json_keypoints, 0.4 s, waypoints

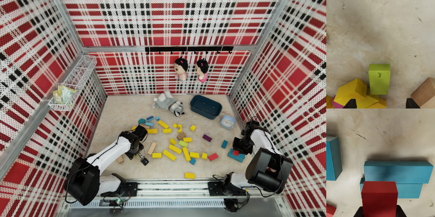R 198 -408 68, 0 0 -100, -48 -88 0, 28. L 196 237 65, 14 15 -98, -72 69 0, 51. Camera -119 52 888, 63 0 -78, 0 -100 -1
{"right": {"points": [198.4, -407.8, 188.0, 209.5, -387.1, 67.9, 186.3, -429.4, 68.2]}, "left": {"points": [179.1, 219.2, 182.3, 170.1, 261.8, 64.9, 221.6, 212.5, 64.8]}}

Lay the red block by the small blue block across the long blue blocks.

{"right": {"points": [194.2, -411.3, 160.4, 206.3, -396.8, 40.4, 188.3, -429.9, 40.5]}, "left": {"points": [178.9, 218.5, 182.3, 169.7, 261.8, 65.3, 220.9, 212.7, 64.6]}}
